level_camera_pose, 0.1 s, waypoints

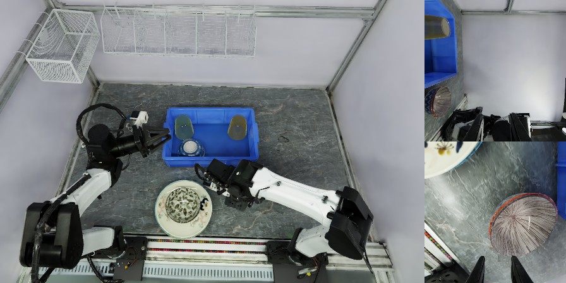R 94 809 261, 9 98 18, 34 -20 92, 29. L -143 664 410, 95 0 31, 0 -100 0, 28. Camera 930, 1 86 50, 100 -1 0
R524702315509598518534480592029 L464666353595500531500400500028

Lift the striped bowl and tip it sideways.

R524703312509598517528481594029 L465666352595499531500400499029
